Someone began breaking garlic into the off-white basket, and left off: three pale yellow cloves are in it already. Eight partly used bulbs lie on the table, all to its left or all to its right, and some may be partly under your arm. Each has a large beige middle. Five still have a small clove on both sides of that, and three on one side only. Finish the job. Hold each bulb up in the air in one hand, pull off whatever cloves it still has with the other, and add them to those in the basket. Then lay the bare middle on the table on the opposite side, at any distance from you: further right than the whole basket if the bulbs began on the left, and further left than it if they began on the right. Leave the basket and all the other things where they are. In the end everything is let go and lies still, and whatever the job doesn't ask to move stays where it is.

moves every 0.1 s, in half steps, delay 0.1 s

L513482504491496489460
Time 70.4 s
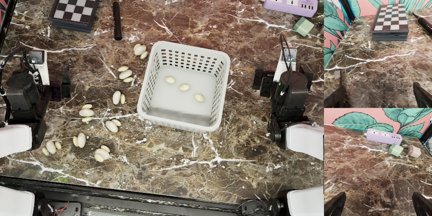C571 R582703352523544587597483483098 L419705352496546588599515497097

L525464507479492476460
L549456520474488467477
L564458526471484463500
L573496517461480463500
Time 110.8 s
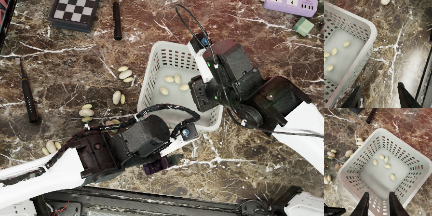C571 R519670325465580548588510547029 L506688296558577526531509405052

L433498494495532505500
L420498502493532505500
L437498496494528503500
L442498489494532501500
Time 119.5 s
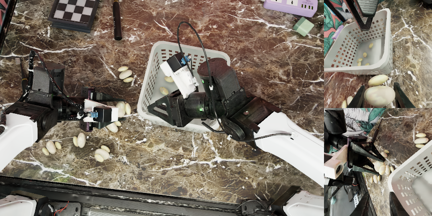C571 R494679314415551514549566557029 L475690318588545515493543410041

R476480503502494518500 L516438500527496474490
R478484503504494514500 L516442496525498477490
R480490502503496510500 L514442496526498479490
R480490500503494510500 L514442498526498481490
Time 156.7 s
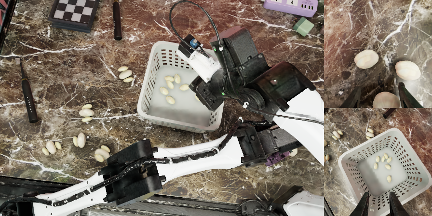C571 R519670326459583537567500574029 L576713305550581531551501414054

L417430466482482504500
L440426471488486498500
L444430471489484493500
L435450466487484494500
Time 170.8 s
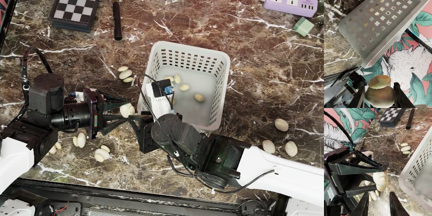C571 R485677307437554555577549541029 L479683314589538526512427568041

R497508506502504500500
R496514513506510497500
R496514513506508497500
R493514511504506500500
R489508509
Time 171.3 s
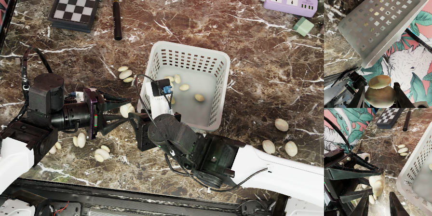C571 R484678309439553559579548538029 L479683314589538526512427567041

R487508510504500503500
R487510510
R491506507
R491506507
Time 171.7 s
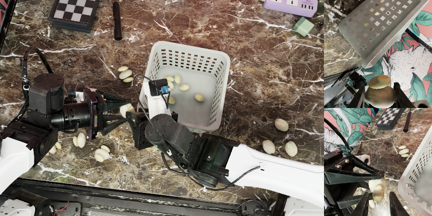C571 R482680311439552560579548538029 L479683314589539525512427567041

R489506507504500500500
R491506507
R493504505
R496498502
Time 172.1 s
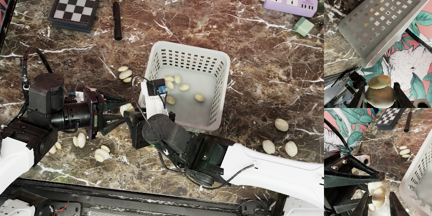C571 R481681311439552560579548538029 L479683314589539525512427567041

R496496502
R498496502
hold
hold
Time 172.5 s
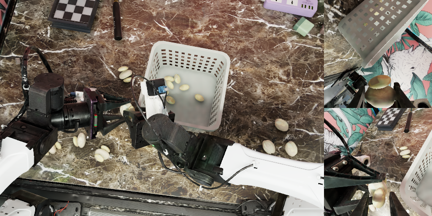C571 R481681312439551561579548538029 L479683314589538525512427567041

R498498500502498500471
R498498500500498500471
R496498500500498502484
R496498499500498502484
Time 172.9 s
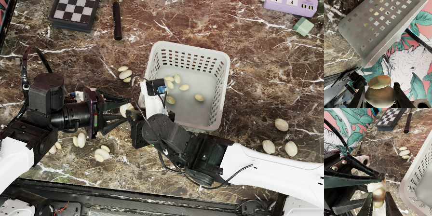C571 R481681312439551561579547539017 L479683314589539526512427567041

R496498499500498502484
R505492491 L498504502497512488490
R512488484 L495506507495524476490
R527480474 L497508506494536467490
R542474467 L493508507495538462490
R551468457 L491508505497528472490
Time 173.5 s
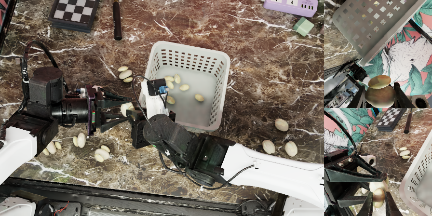C571 R482680311438550561578549539017 L479683315595529513512428568041

R555472455 L492502499500520480490
R566496482488510485490 L509484479509508495490
R582520508475518475490 L518482469513494510490
R585538538470522471490 L520488467512484519490
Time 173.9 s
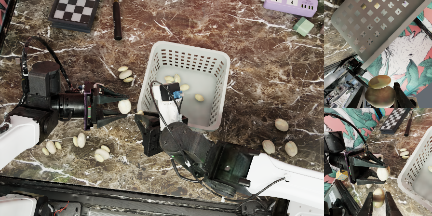C571 R488674306438549561577549540017 L478684316597523508511427568041

R580534557471522475490 L516500468507478523490
R570532558471518479490 L509522479497472525490
R544526531476510487490 L501538488489476522490
R538532530476508485490 L499540488489476522490
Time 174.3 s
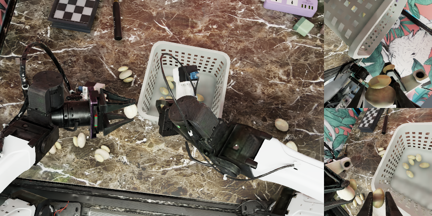C571 R500677317452562561587544523017 L483678311594529517513420559041

R541536535478510485490 L500536486489474524490
R547536553476512483490 L503530479493472527490
R539526537482510486490 L500530484493478521490
R532534530480508486490 L490536497519494524490
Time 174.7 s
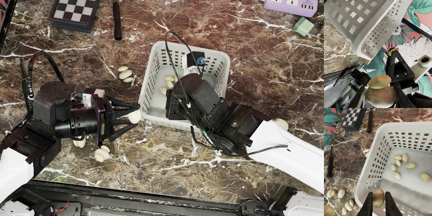C571 R507683327462572558591539511017 L485677307589537526516420558041

R532544528480510486490 L485540508544510529490
R535558540478512483490 L488534503567526534490
R532544528482512486490 L490530501554522528490
R522550517482510488490 L492528499560528527490
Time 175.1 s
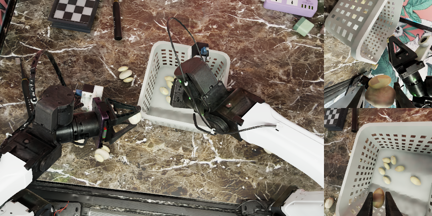C571 R512692333471580553594533502017 L484679309586540530529411536041

R516556512482512488490 L494526499568532530490
R514574518480516484490 L494526499581538534490
R516556514484516488490 L494526499560528527490
R513556510491514493490 L494526499572534531490
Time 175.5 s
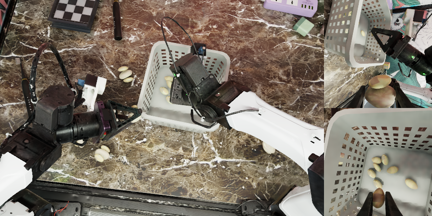C571 R512701335477585548596527498017 L484679309586541530541409504041

R511556511498512496490 L494524499587542536490
R509556511498510498490 L494524497581538534490
R514564502496510497490 L494524497595546538490
R516554500498510496490 L494524499610552543490
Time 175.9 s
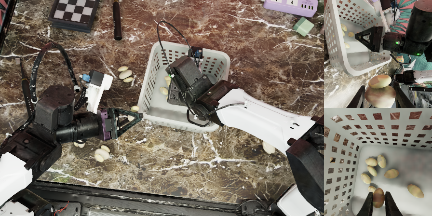C571 R512710336480586546597525495017 L484679309586541530550425456041

R512534501500508498490 L496524499629560548490
R514520500500508498490 L496524499637564551490
R514512498498508498514 L496522499642568553490
R516512496498508496513 L496522499644568555490
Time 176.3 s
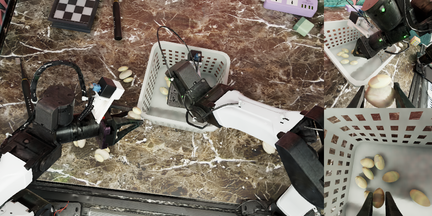C571 R512713337479586547596526495018 L484679309586541530543471414041

R519484490496508497514 L496522499644568555490
R523458487495508495500 L496522499644568555490
R520428481496500499500 L496522497604550539490
R512396484501494506500 L496522497562532527490
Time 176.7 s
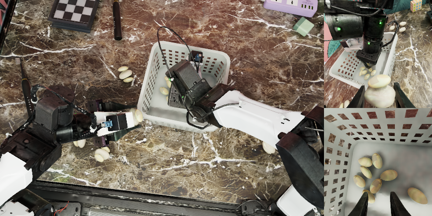C571 R513712336481587546597525494032 L484678309586541530511542410041

R506388485505490511500 L496522497530516514490
R497398472503484512500 L496522497513508508490
R491412457501478510500 L496522497503504506490
R486420451501476510500 L496522497
